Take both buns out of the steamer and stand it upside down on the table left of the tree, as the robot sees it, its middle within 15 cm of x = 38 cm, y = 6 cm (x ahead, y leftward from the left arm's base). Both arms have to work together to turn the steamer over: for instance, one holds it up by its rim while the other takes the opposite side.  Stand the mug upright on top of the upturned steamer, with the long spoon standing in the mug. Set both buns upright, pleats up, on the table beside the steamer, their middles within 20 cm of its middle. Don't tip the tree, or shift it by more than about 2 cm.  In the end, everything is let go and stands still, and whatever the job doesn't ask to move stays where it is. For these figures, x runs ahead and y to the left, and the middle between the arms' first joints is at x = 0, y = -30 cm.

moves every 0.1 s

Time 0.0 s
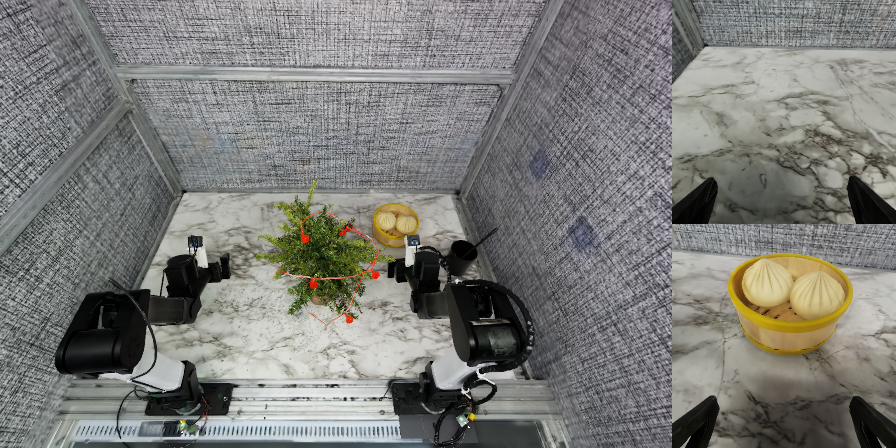C550 R559699384493546589599497510095 L406696381496541591600499505095

R497497504498497499495
R495495509496495498495
R491488517493490497481
R486482522491487496483
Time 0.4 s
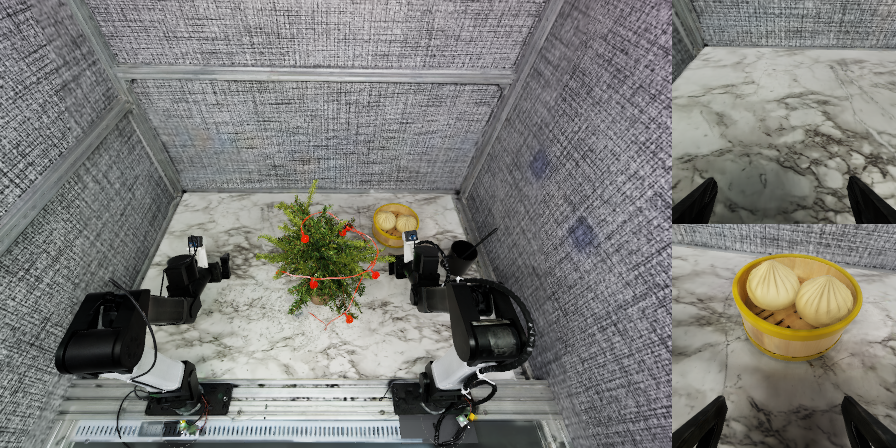C550 R558697388489549586599495515079 L406696381496541591600499505095

R484481521487483495474
R483484517484481495483
R484491513481479495474
R484498510479478495483
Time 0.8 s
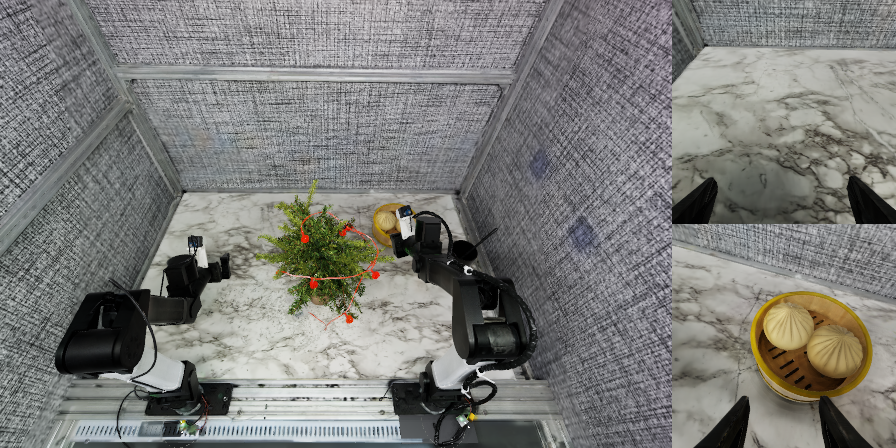C550 R554686398479556580595492531046 L406696381496541591600499505095

R483510508477477495476
R482515506478477496484
R485517499483482497491
R487516497486484498500
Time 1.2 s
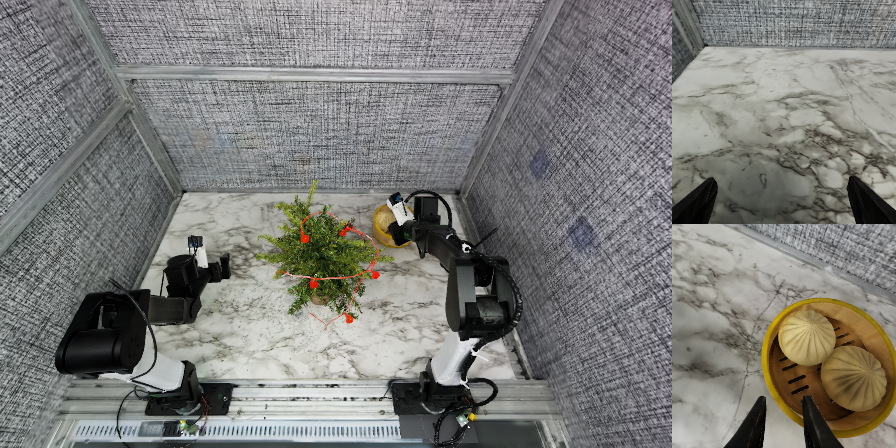C550 R550687404468569565587494549026 L406696381496541591600499505095

R489514497488486499500
R489508504490487500500
R491506505492489500500
R492505501493491500500
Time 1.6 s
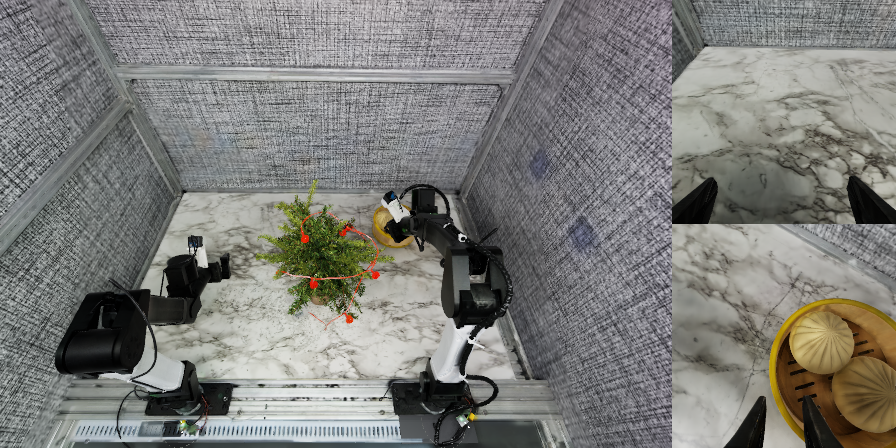C550 R548689406463574556581496558026 L406696380496541591600499505095

R493507499494491501500
R493508499494491501500
R492509501494491501500
R493507501494491501500
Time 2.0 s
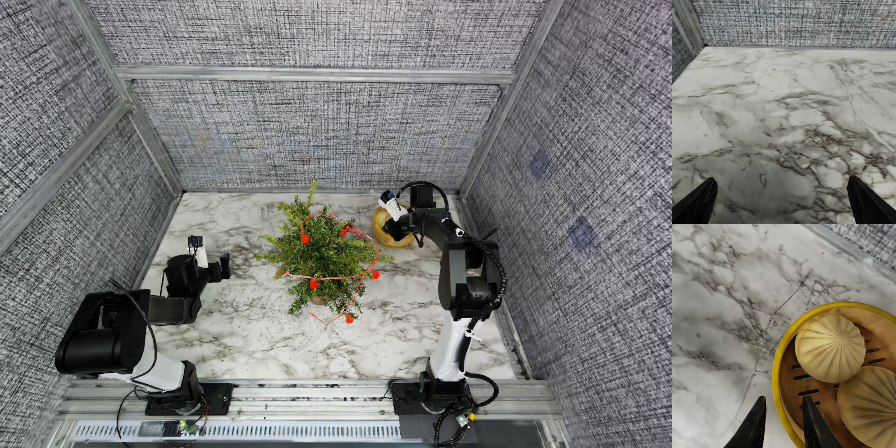C550 R546691407460576551577498563026 L406696380496541591600499505095

R494505499495493501500
R496503496496495501500
R497503495497497502500
R497502496497498502500
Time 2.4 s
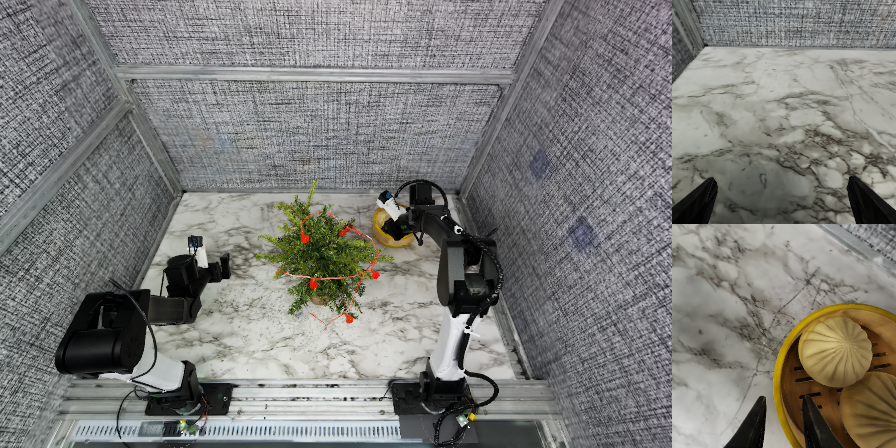C550 R546691407459578548575499566026 L406696380496541591600499505095

R497502497498498502500
R498501498498498502500
hold
hold
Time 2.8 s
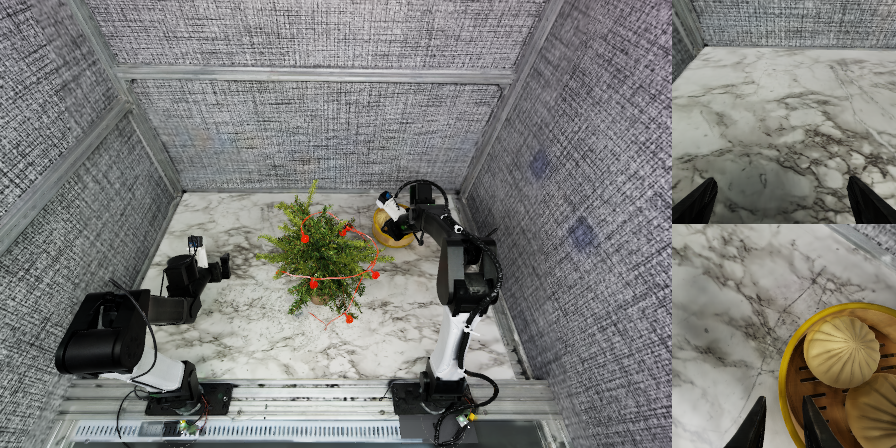C550 R545692407457578546574501567026 L406696380496541591600499505095

hold
hold
hold
hold
R499508503500497499500
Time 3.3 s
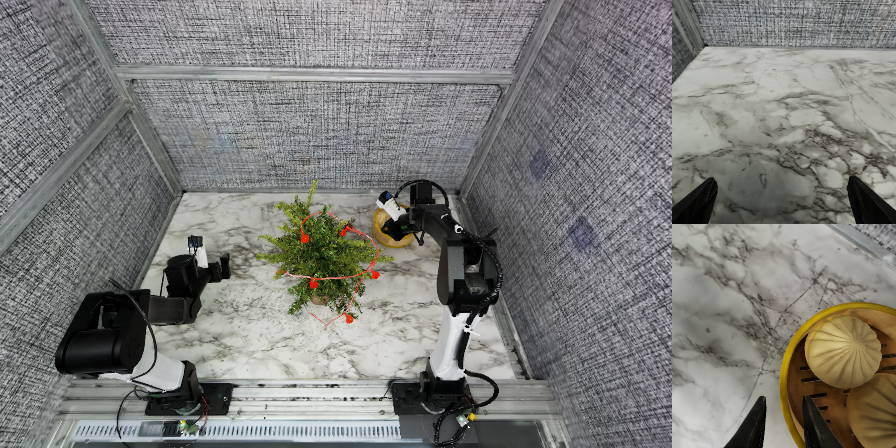C550 R545692407456578546574501568026 L406696380496541591600499505095

R497516505500494499500
R495520507500494499500
R493519507501496500500
R493511509502497500500
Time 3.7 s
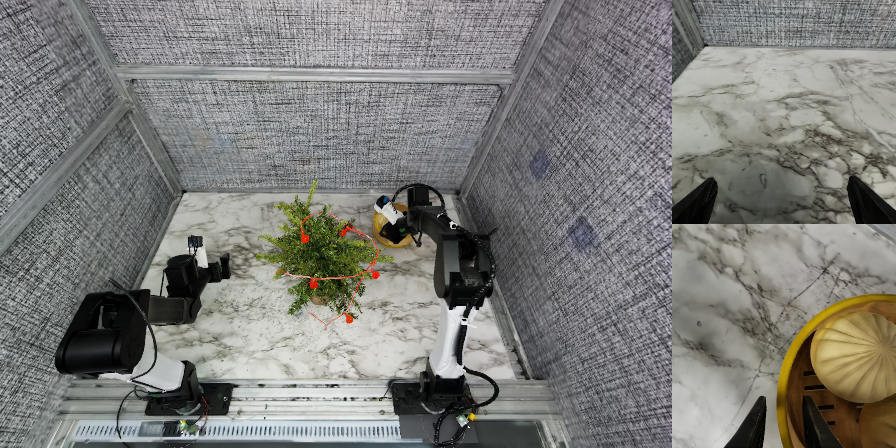C550 R544699408455579542571503571026 L406696380496541591600499505095

R493505509504498500500
R494503509503499500500
R493504508
R492504507
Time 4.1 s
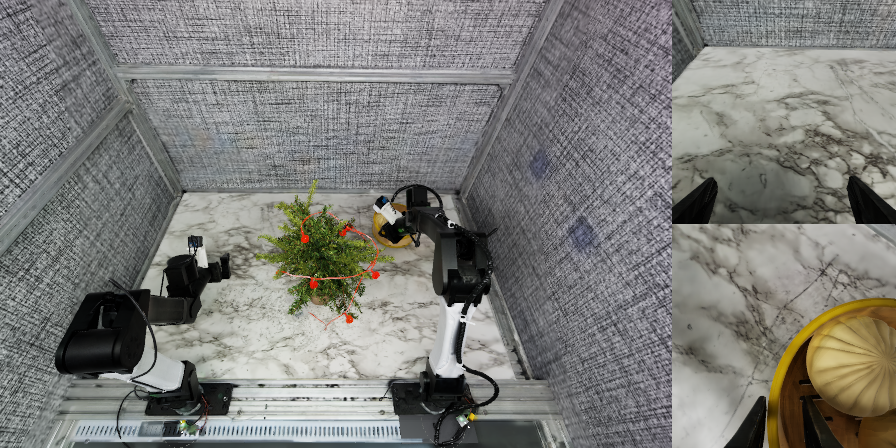C550 R544701410455579542570502571026 L406696380496541591600499505095

R492505506
R492504506
R493503506
R494501505
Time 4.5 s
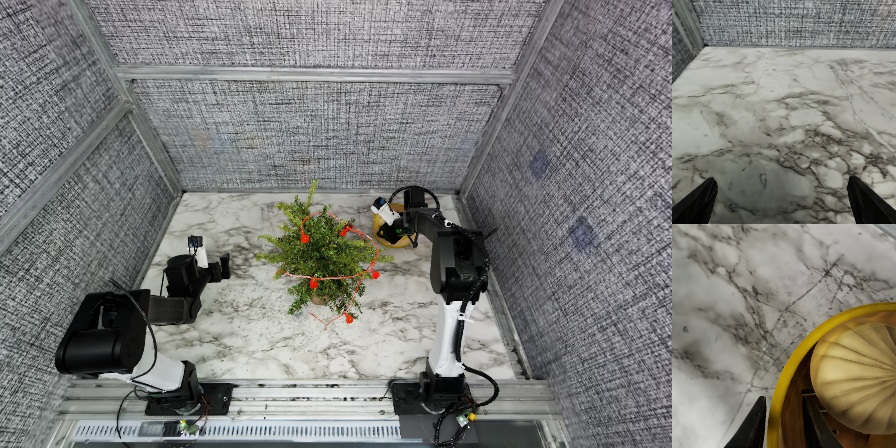C550 R543702411454579542569502572026 L406696380496541591600499505095

R495500504
R497499504
R497499503
R497499503501501500490
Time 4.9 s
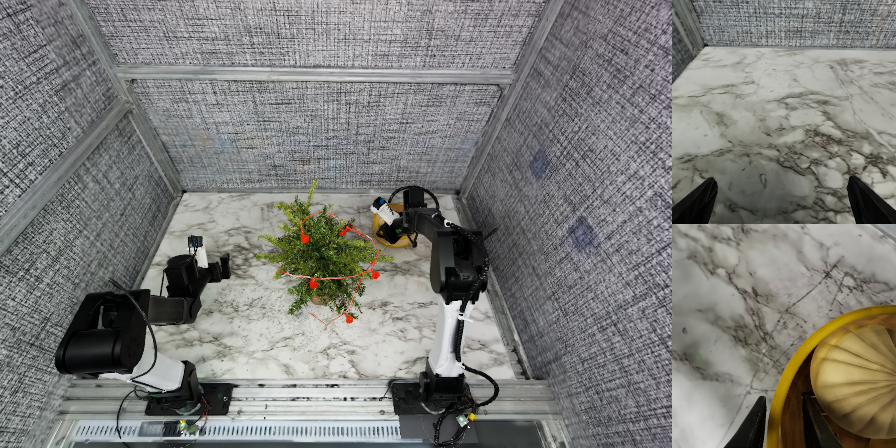C550 R542702411454578542569502572024 L406696380496541591600499505095

R497499503501501500490
R497499502501501500494
R498500502
hold
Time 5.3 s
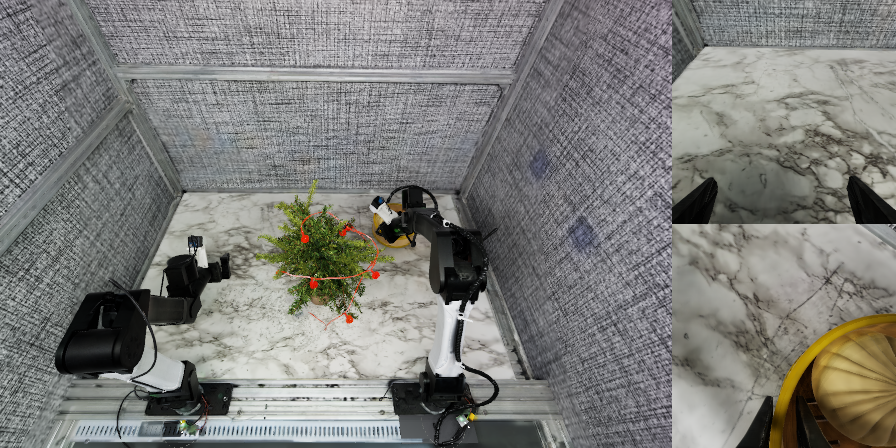C550 R541702412454577543569501572016 L406696380496541591600499505095

hold
R502501499500500499495
R502501499500500499495
R502502499
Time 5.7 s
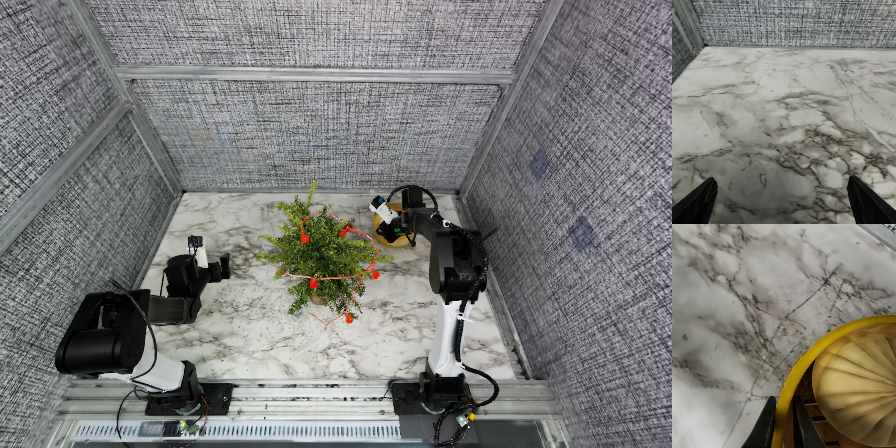C550 R541702412454577544570501572012 L406696380496541591600499505095

R501501499
R502501499
R501501499
R501501499
R501501499
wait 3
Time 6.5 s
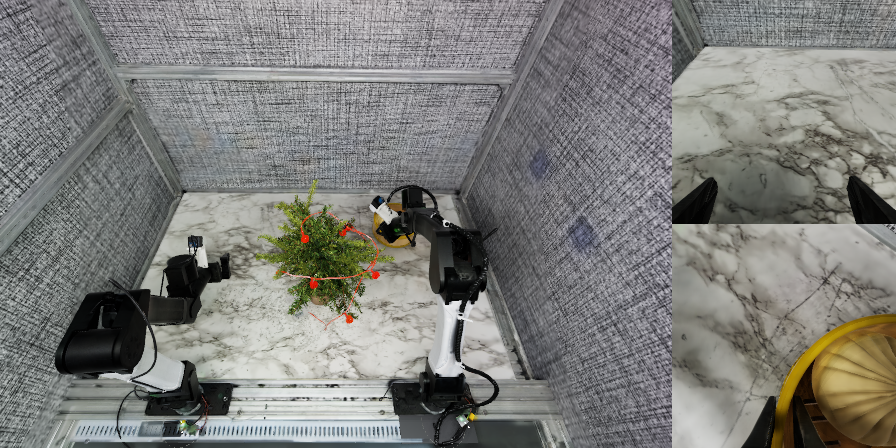C550 R541702412455578544570501571012 L406696380496541591600499505095

R501501499500500500488
R500501499500500500488
R500501499499500500492
R500501498499500500492
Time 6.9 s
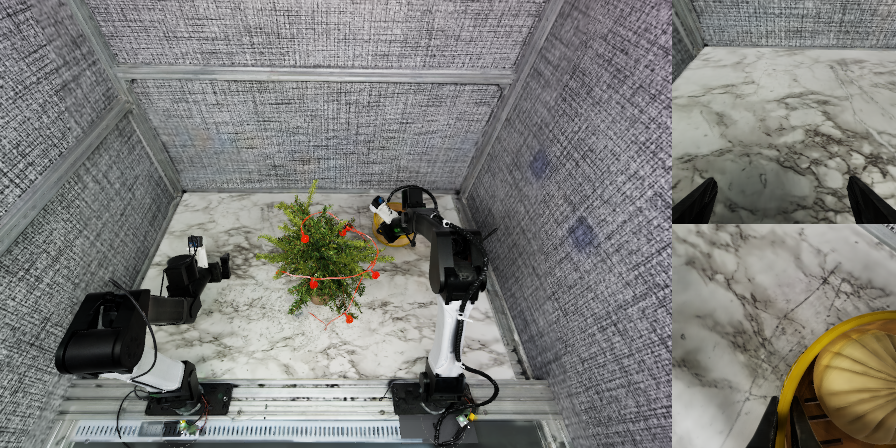C550 R541702412455578544570500571008 L406696380496541591600499505095

R500501499499500500492
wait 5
R500495500
R500490501500501500492
R500483501
R500476501
R500476502
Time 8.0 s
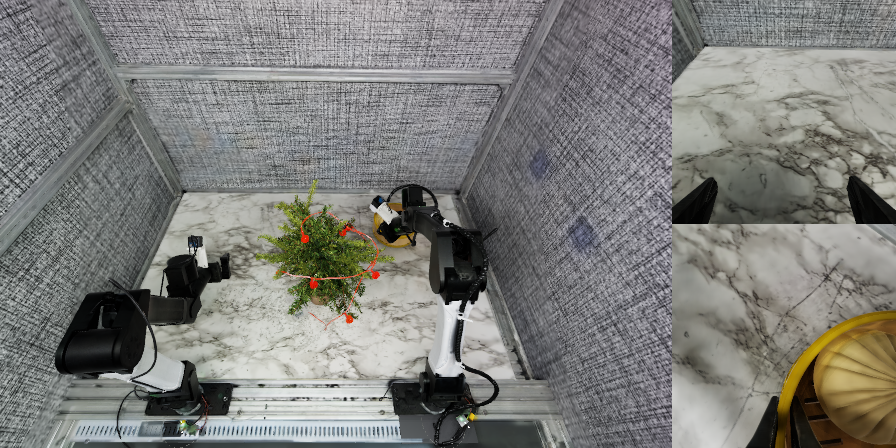C550 R542702411455579542570502571008 L406696380496541591600499505095

R499478503
R499479504504500500492
R499479505504500500492
R499479505504500500492
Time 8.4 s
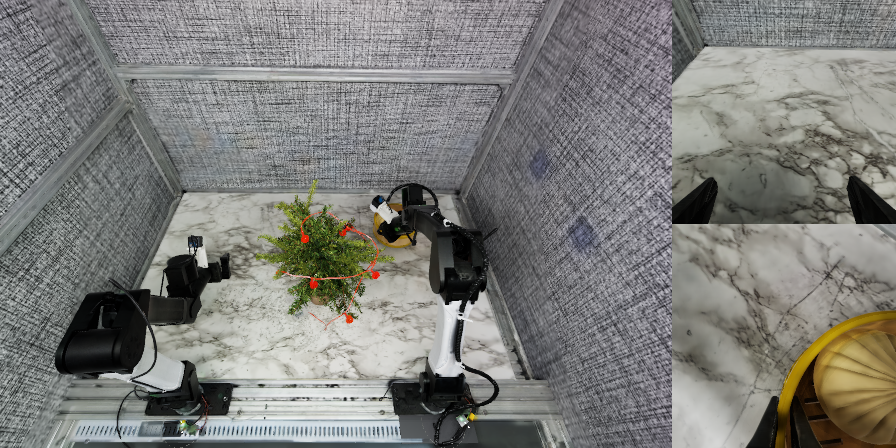C550 R542701411456580541570503571008 L406696380496541591600499505095

R499479505504500500492
R501466501506504501492
R504453497506508501492
R506443494507511501492
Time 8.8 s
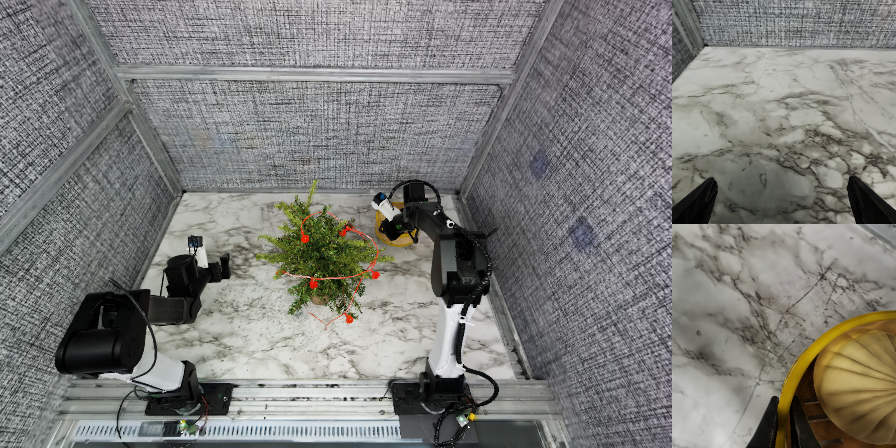C550 R543694409458580543573502568008 L406696380496541591600499505095

R509446487506512501492
R512457479504512501492
R515467473501512501492
R513478479500510501492
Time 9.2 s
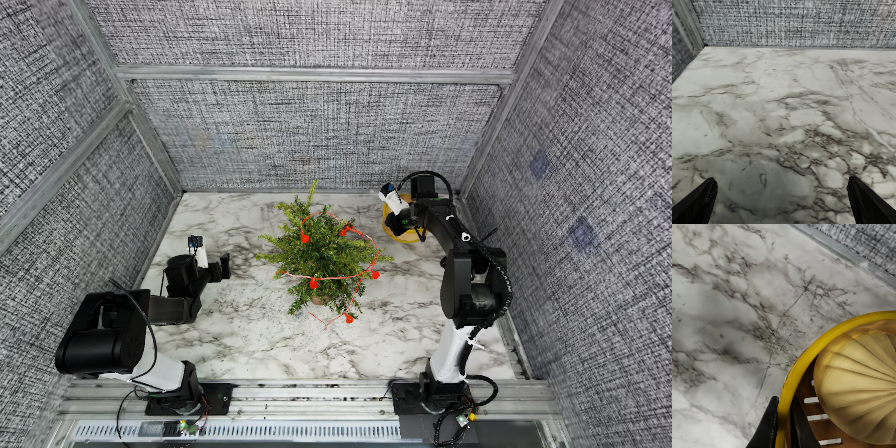C550 R545680402462578550580501560008 L406696380496541591600499505095

R513479479501510500492
R515479476502511500492
R518477469502512500492
R516478477503510500492
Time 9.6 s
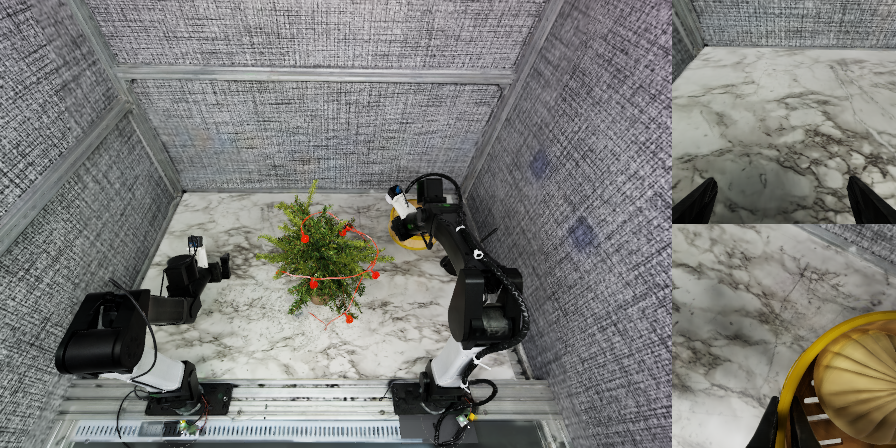C550 R549673392467579552585501552008 L406696380496541591600499505095

R515478477503510499492
R514482475502510499492
R515484467501511499492
R513486474501509499492
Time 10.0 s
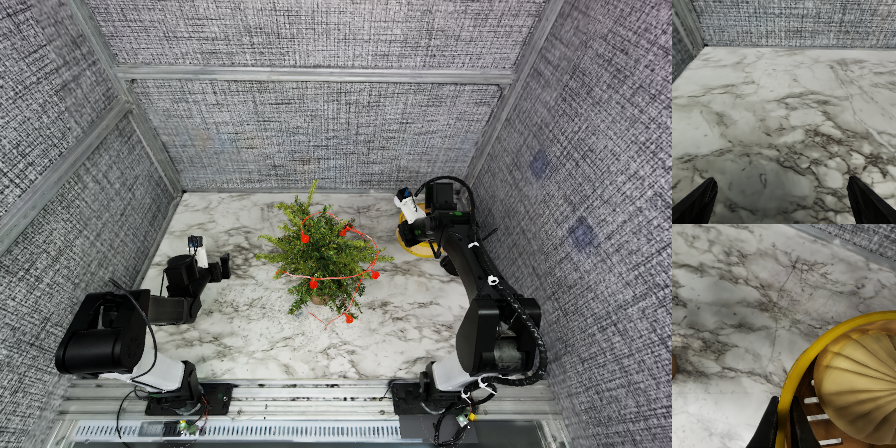C550 R552667382473579555589500545008 L406696380496541591600499505095

R512485473502510499492
R511487472502510499492
R511489465501512498492
R509489472501510498492
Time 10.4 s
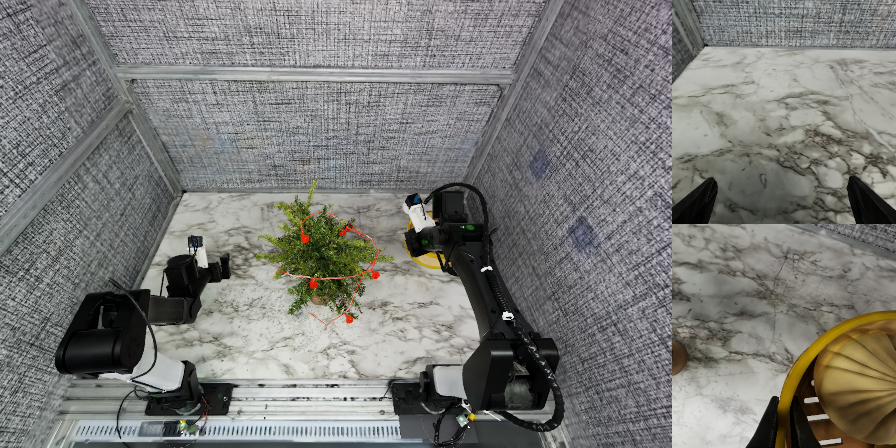C550 R555662371478579557593499536008 L406696380496541591600499505095

R507490472501510498492
R504493470501510498492
R502495463500510498492
R503495471500509499492
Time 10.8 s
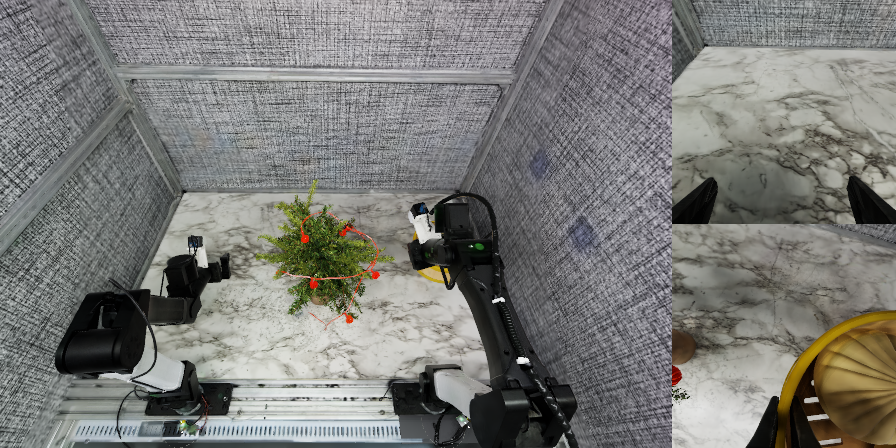C550 R555658359484579559596498529008 L406696380496541591600499505095

R502496472500510499492
R500500470499510499492
R497502464499510498492
R500501471500509498492
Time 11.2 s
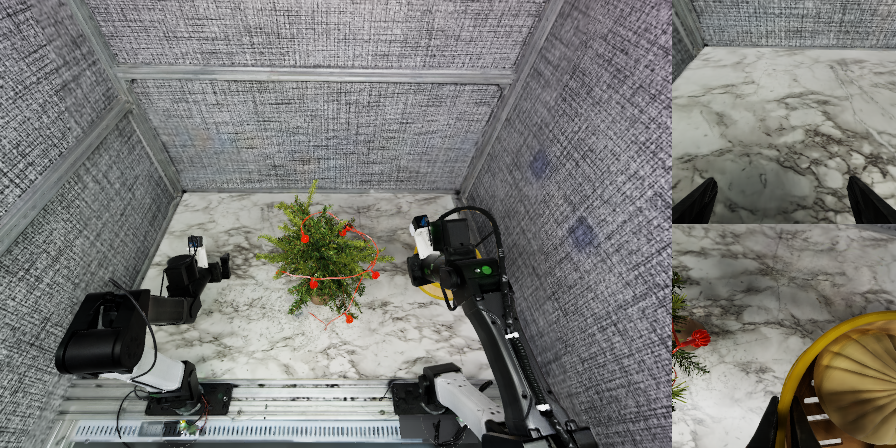C550 R553656347487579559597498524008 L406696380496541591600499505095

R499502473500509499492 L503499498499502501500
R497505472499508499492 L505498497497504502500
R492507467498507499492 L507497495496506502500
R496505474499507499492 L507494496497505502500
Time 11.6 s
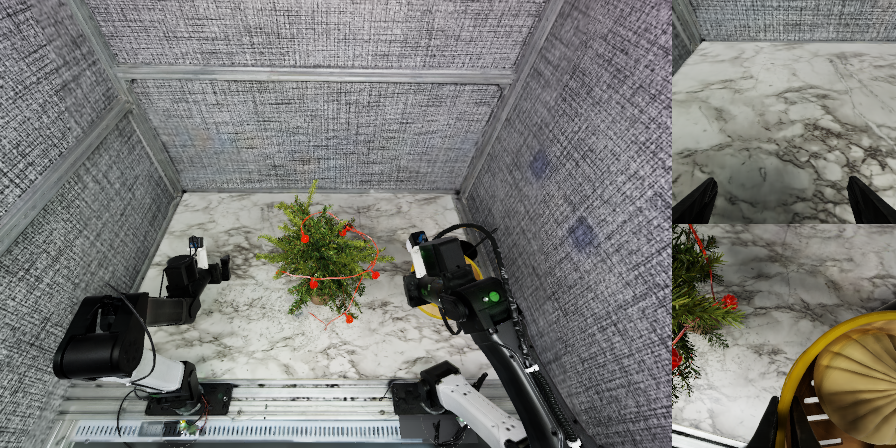C550 R548655335486580559597499524008 L406697379497544590600500504095

R496506476499506499492 L511491495496508503500
R493506476500505498492 L514491494494511504500
R488506471501502499492 L517489492493514505500
R493505481501504499492 L515491494495512504500
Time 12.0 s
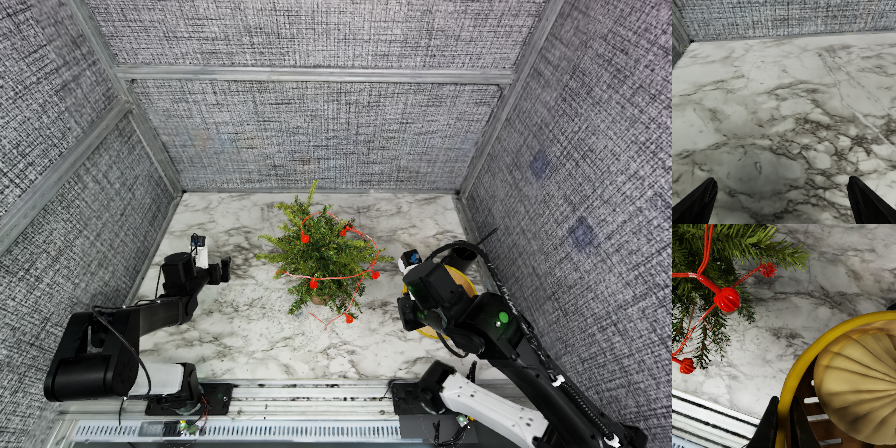C550 R542656323480580556595501532008 L408694377502548588600503496095

R494503485502504499492 L517493490493513505500
R489501486504502499492 L519495487490515505500
R479499481505496500492 L522490486490517506500
R476496481505495502492 L523487484490518506495
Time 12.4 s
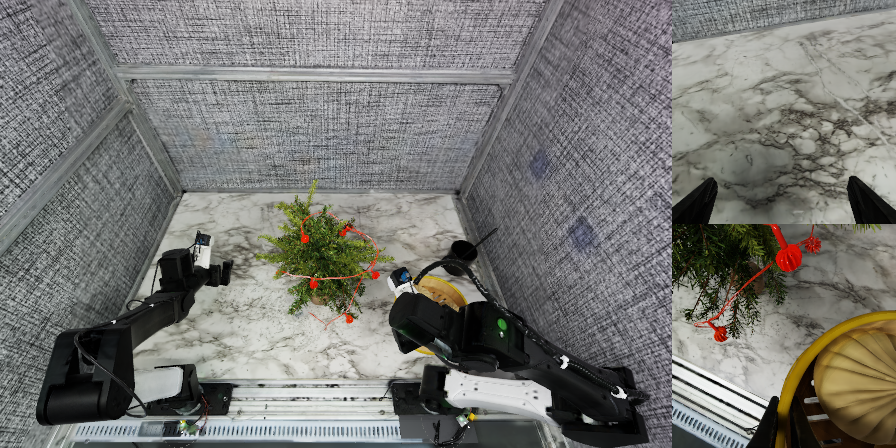C550 R536657314474581553591502542008 L412692374509555583599507485094

R476493483505496502492 L524490480489519506495
R475491484506496503492 L523493478488518505500
R473491482506495503492 L522494477488518505500
R473493480505495502492 L522493476488518505500
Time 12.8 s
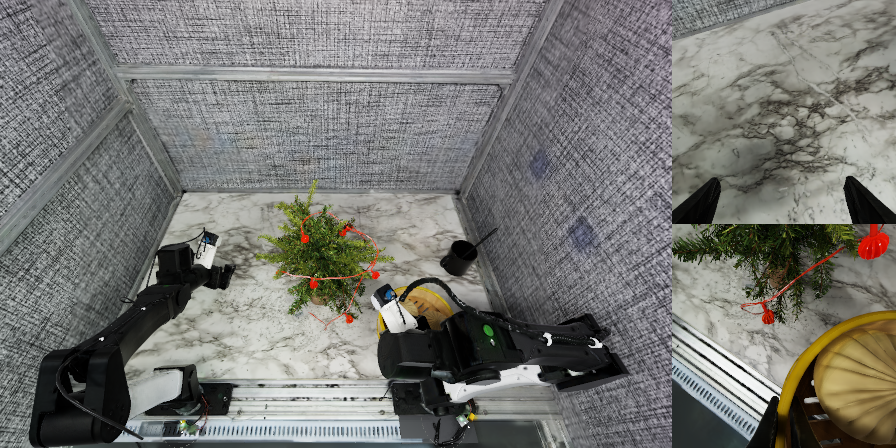C550 R528656304464580548583504555008 L417689369518563576595510470090

R471494478505494502492 L521491475488518505500
R478494487505497502492 L518492479491515504500
R477496486505496502492 L517491479491515504500
R474497482505495502492 L517491477490515503500
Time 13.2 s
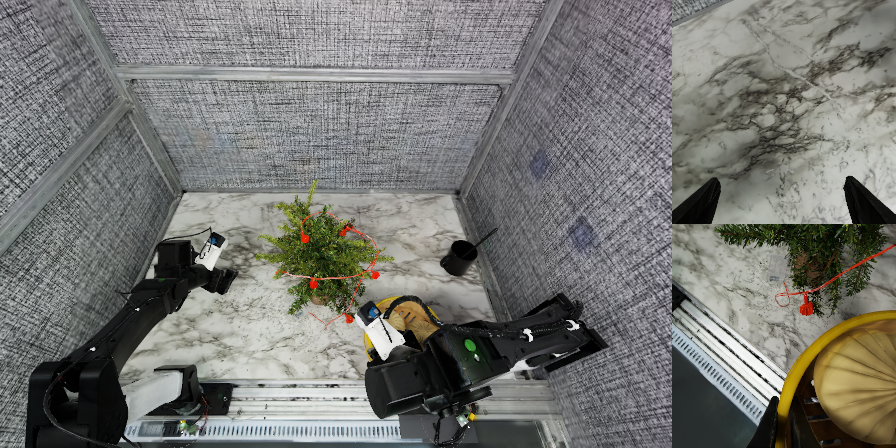C550 R521656296461581543578504563008 L421687364523571566590511457090

R468498475505492502492 L519488475490517504500
R472498480505495502492 L516488479493514503500
R470501482505496502492 L516489476492515503495
R467503481505496502492 L516489474491515503495
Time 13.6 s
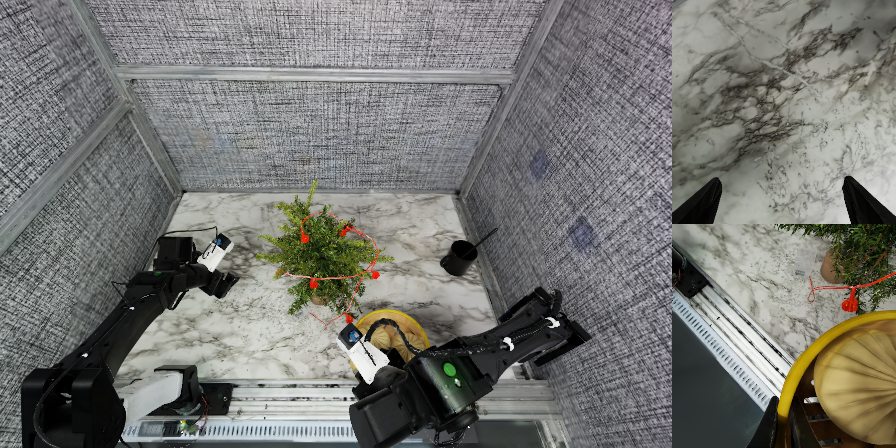C550 R513658287459582540571502570008 L424684359527577558583511446087

R463504477505494503492 L517485473491516503500
R468504482505495503492 L515487477493514502500
R465507485505496503492 L514488475492514502500
R462508488505496503492 L515488472491515502500
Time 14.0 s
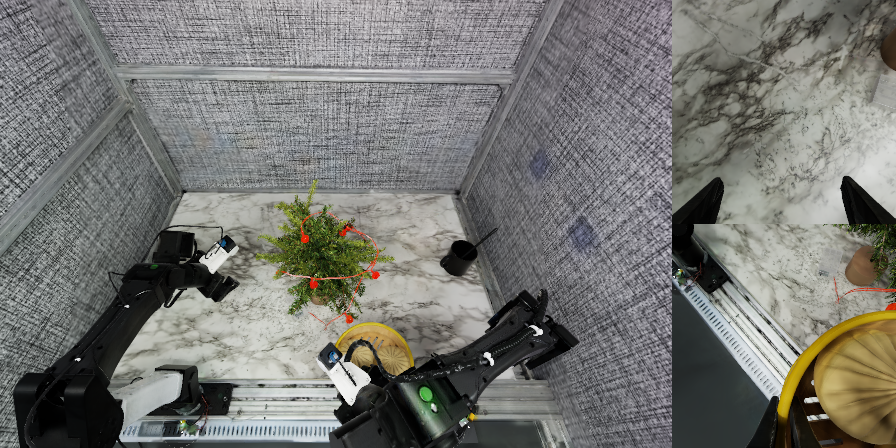C550 R505661280456582537567503574008 L427681354530582549576510436086

R456513486505495502492 L517485471490517502500
R461510489505495502492 L514487475491514501500
R460511493504495502492 L513490473490514501500
R458512497503496502492 L512492471489514502500
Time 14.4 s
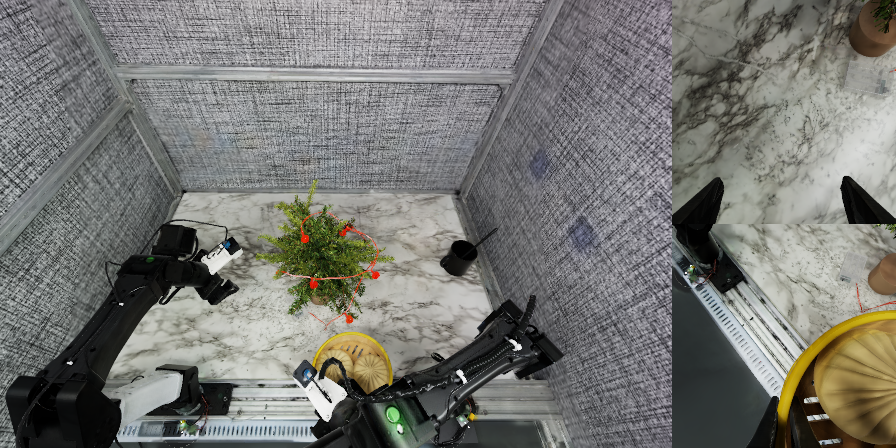C550 R495665276455581537564501577008 L430677349533586539567508426086

R452516498503496501492 L514490469488515502500
R459513497503496501492 L512490474491513501500
R458513500503495502492 L510491476491512501500
R457512505502494503492 L509493476491511501500
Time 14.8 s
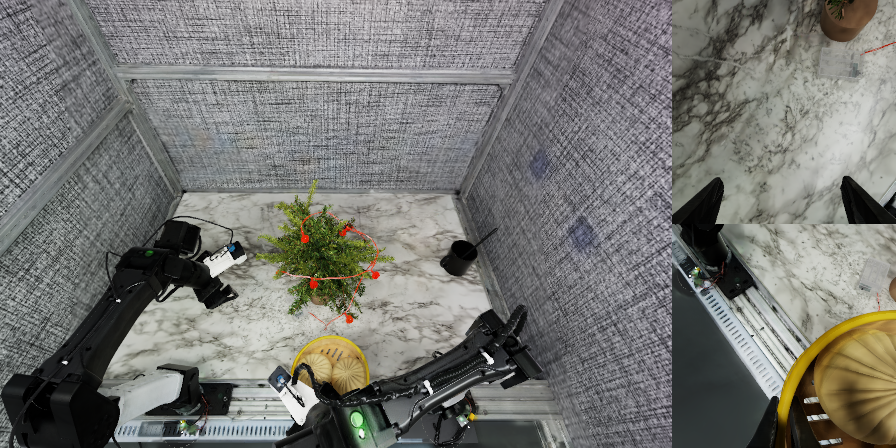C550 R484671276455582536562500579008 L433674344534589530559505419086

R452515510503495502492 L510491476491511501500
R458513507503495502492 L508492479493509500500
R458512508503494502492 L506495484494506499500
R456510512502493503492 L504497488495504499500
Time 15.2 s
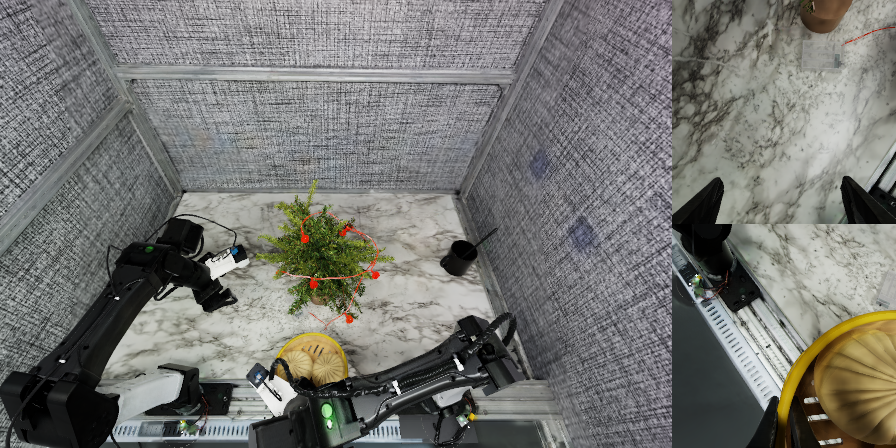C550 R474676279454582535559499581008 L434673340534591524553502416086

R451511516502493503492 L504497491496503499500
R458510514503494503492 L504496492497503498500
R458510514503493503492 L504495493498503498500
R457508516502492504492 L504496494498502498500
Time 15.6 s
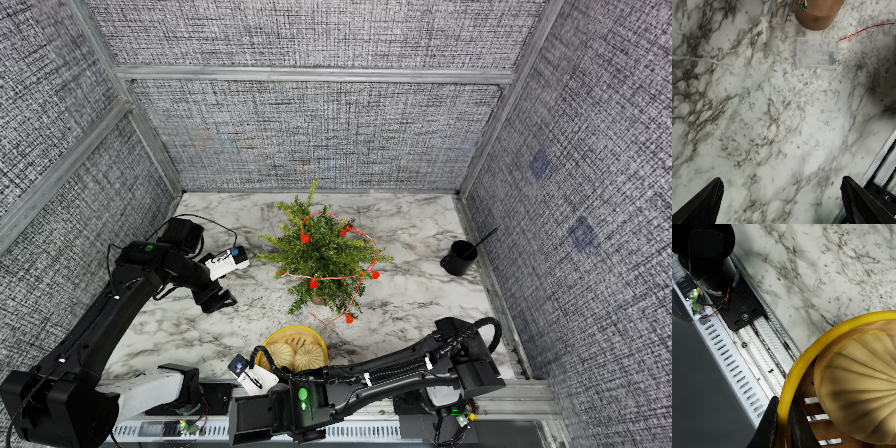C550 R464680284453582533556499583008 L434673339534592521552501415086

R451508520502491504492 L503498496
R458506518502493504492 L502499497
R458506518503491504492
R457506518503489504492
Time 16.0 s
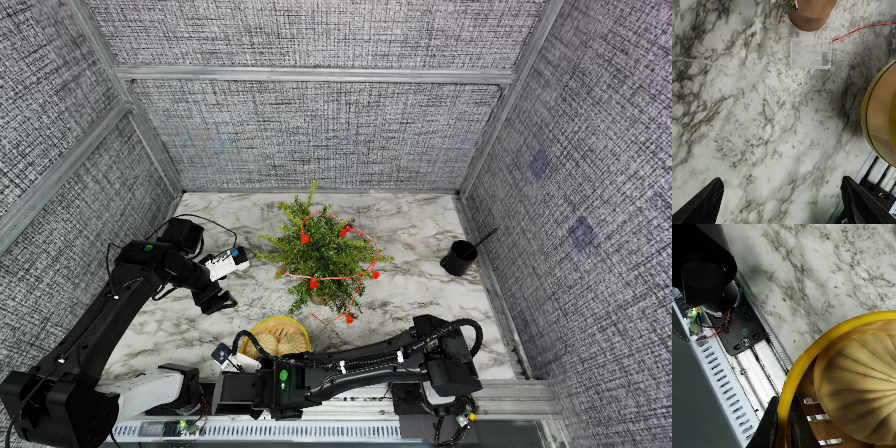C550 R454683290451582529551499586008 L435672338535591520551499414086

R451507521502487505492
R458505519502489505492
R458506520503487505492
R456506519503484506492
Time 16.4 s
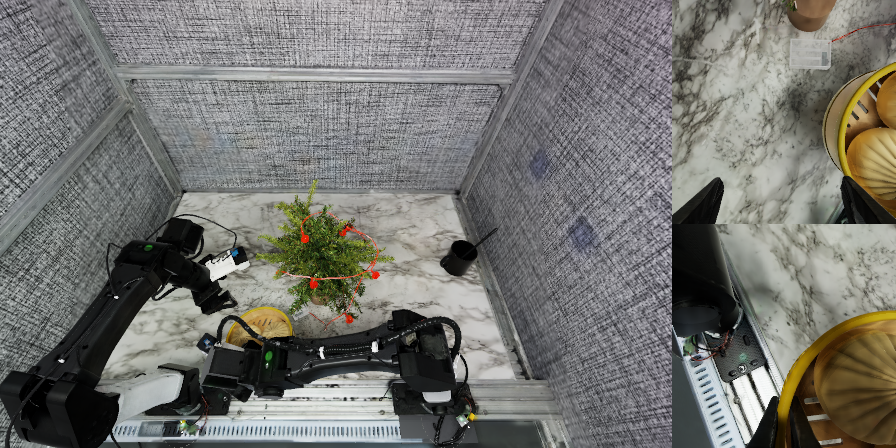C550 R444686297448582524542500591008 L435672338536591520551498414086

R450507522503482506492
R459505516503485506492
R461510515503482506492
R462512511503479506492
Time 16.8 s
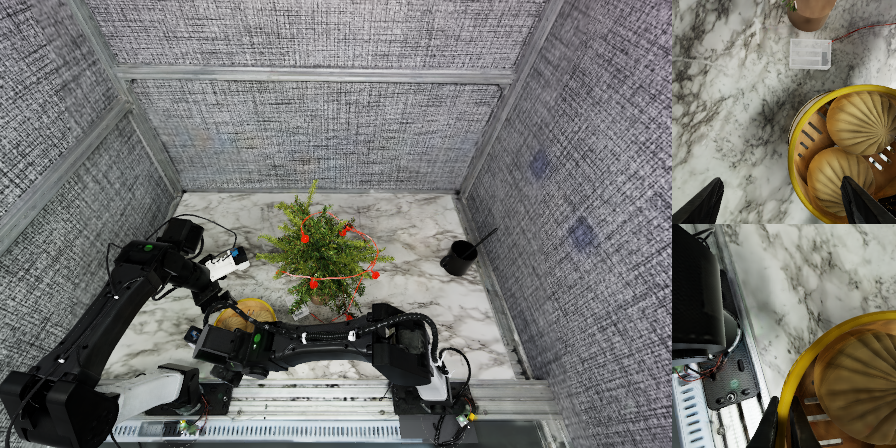C550 R435689302444581516529501596008 L435672338536591520551498414086

R464511509503480506492
R470515504503483506492
R478515502503487505492
R480515500503490506492
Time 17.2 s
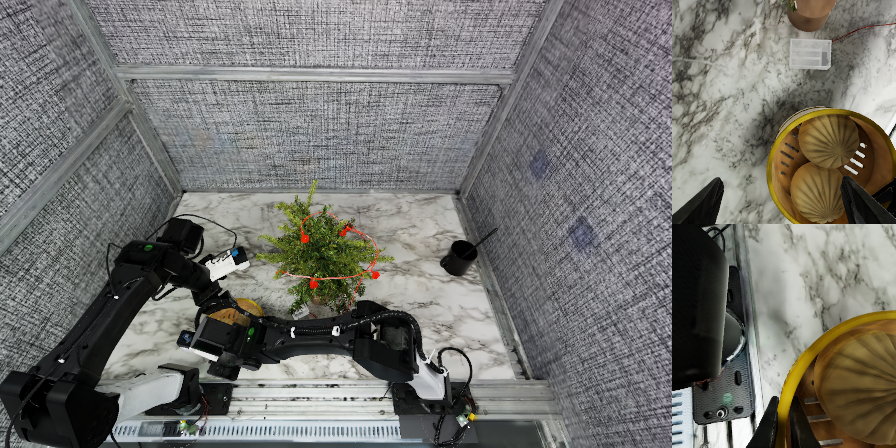C550 R430694303442581508514501599008 L435672338536591520551498414086

R482516500503492505492
R484516502503493505492
R487514503502495504492
R489514504502496504492
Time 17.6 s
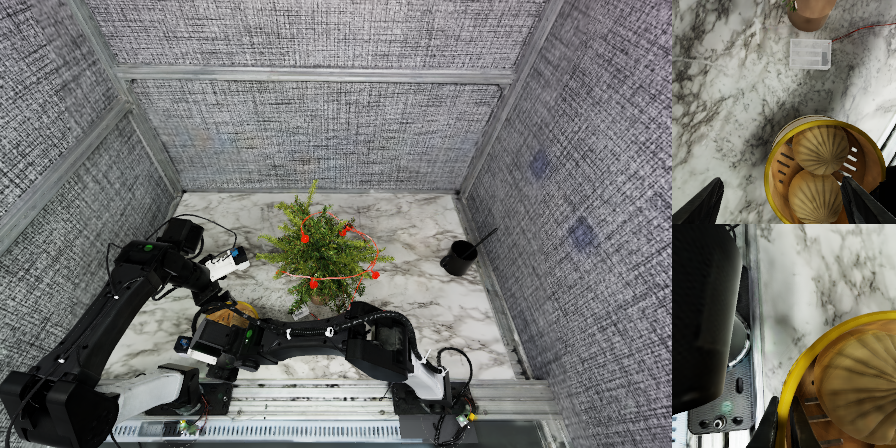C550 R428697302440580505509500600008 L435672338536591520551498414085

R491516505502498504492
R492516505502499503492
R492517505501499503492
R492516505501499503492
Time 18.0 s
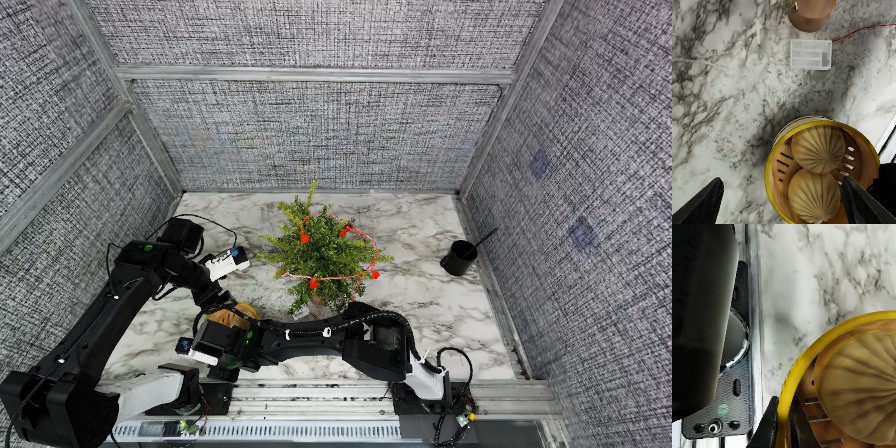C550 R427699302440580504508500600008 L435672338536591520551499414085

R492514505502499503492
R492512505502499503492
R492510505502499503492
R492509504502499503492
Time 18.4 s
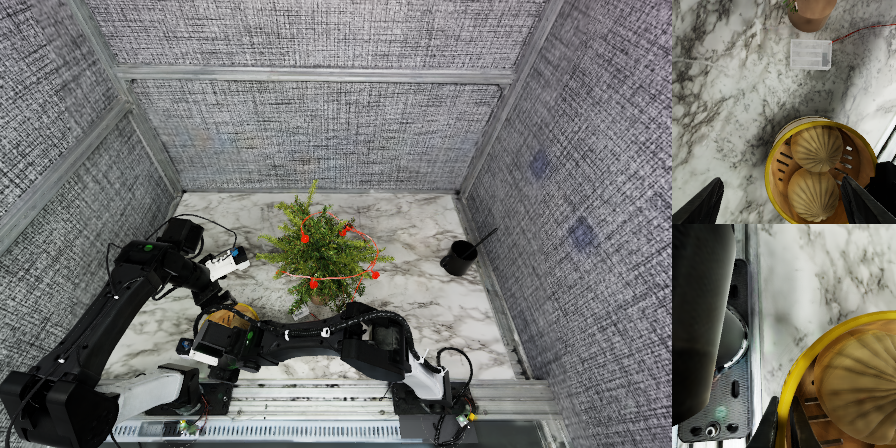C550 R427700302440580504508500600008 L435672338536591520551499414085

R493509504502500503492
R493509505502500503492
R494508504
R495505504
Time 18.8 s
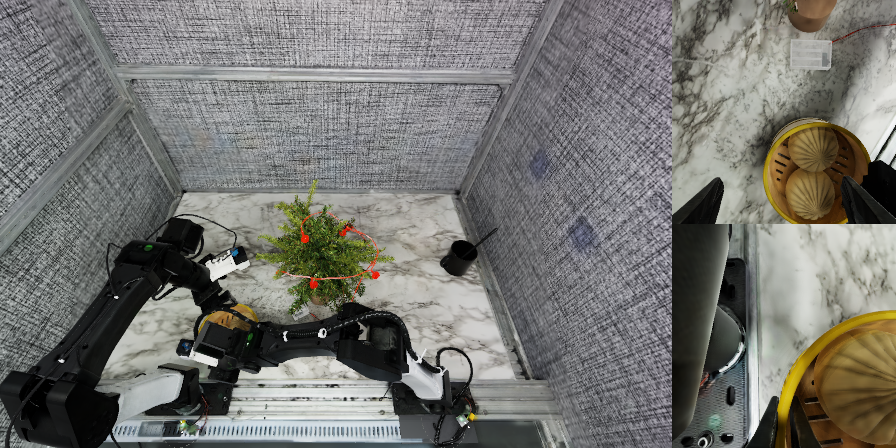C550 R426702302439579505507500600008 L435672338536591520551499414085

R497501503
R499501502
hold
hold
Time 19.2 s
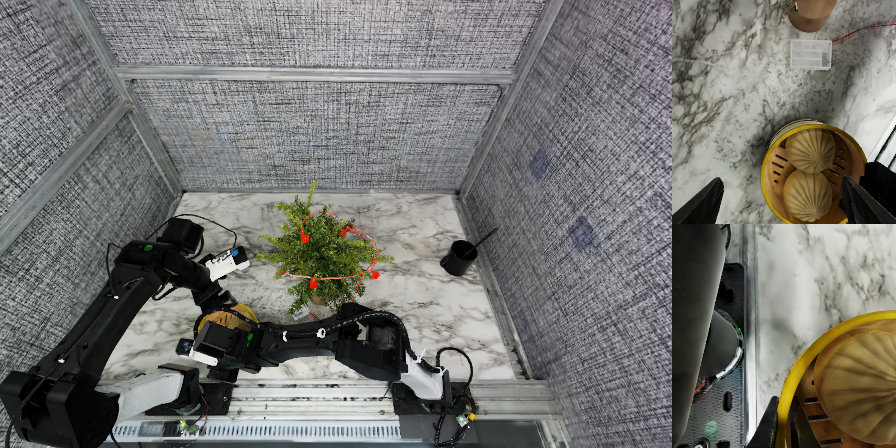C550 R425702303437578505507499600008 L435672338536591520551499414085

hold
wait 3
R501500500500500500520
R500500500500501500520
R501500500500500500516
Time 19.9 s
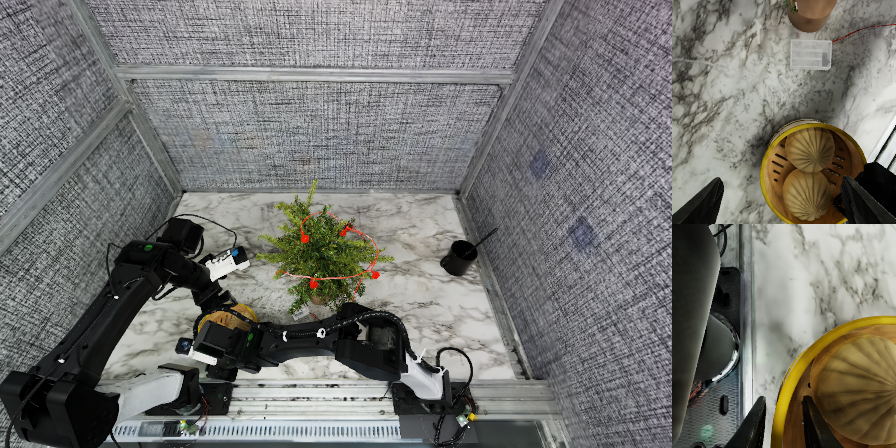C550 R425701304437577507508497600026 L435672338536591520551499414085

R503502498
R509496497
R514488496
R522474495
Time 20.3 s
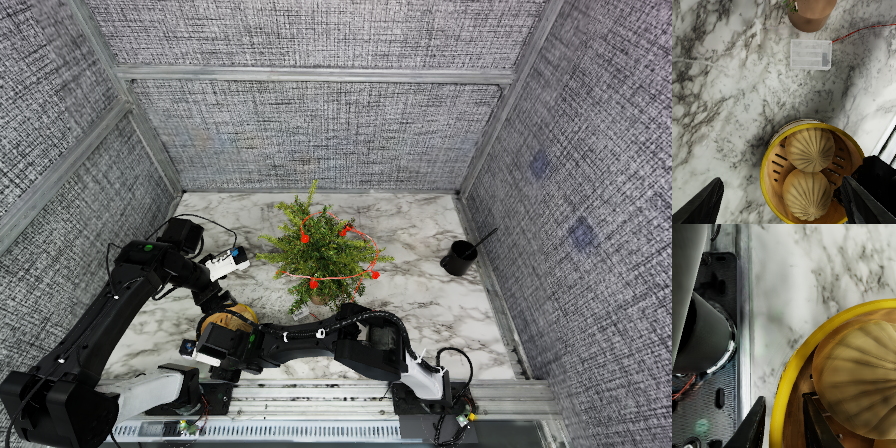C550 R427704304439579507508497600027 L435672338536591520551499414085

R526457495
R521457496
R517465495501507500500
R517479494502514497500
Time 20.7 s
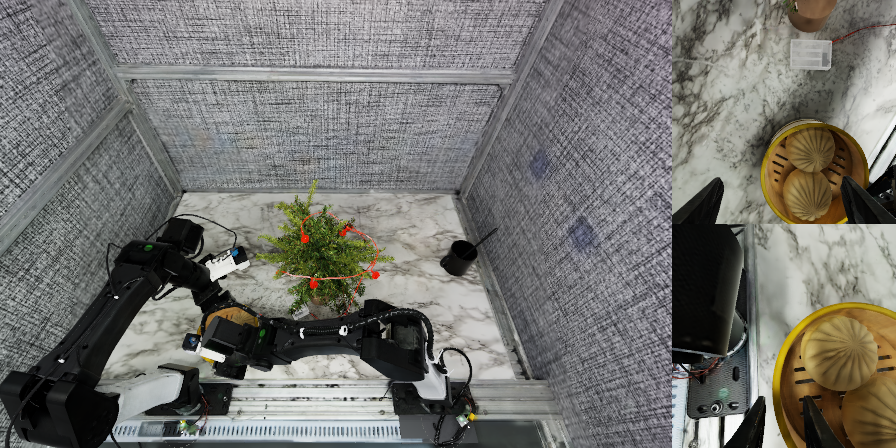C550 R432693304437577510511496599027 L435672338536591520551499414085

R523489491502521494500
R526488486501525495500
R528484488501528498500
R529484494500531499500
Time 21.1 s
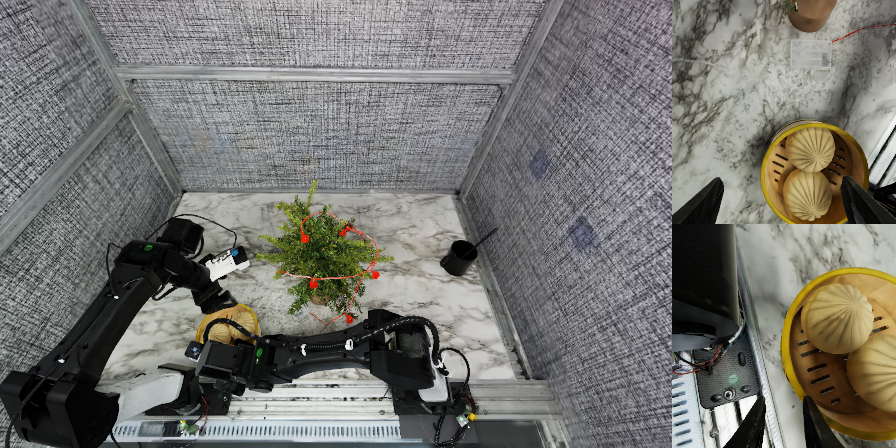C550 R438693299445580523530493595027 L435672338536591520551499414085

R529485501500532501500
R529487505500533501500
R528486508501533503500
R527484510502533504500
